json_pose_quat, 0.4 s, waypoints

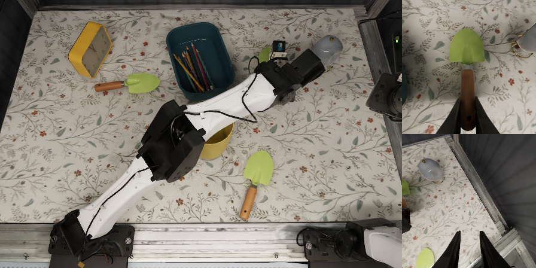R 273 -342 234, 42 -38 -82, -49 -86 15, 33. L 417 -149 48, 57 -11 -81, -9 -99 8, 23. Camera 0 37 726, 37 1 -93, 2 -100 -1
{"right": {"position": [0.273, -0.342, 0.234], "rotation": [0.145, 0.929, -0.223, 0.260], "gripper": 0.033}, "left": {"position": [0.417, -0.149, 0.048], "rotation": [0.051, 0.951, -0.029, 0.303], "gripper": 0.023}}

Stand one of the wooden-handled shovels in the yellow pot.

{"right": {"gripper": 0.034}, "left": {"position": [0.338, -0.087, 0.202], "rotation": [0.159, 0.960, 0.154, 0.172], "gripper": 0.012}}
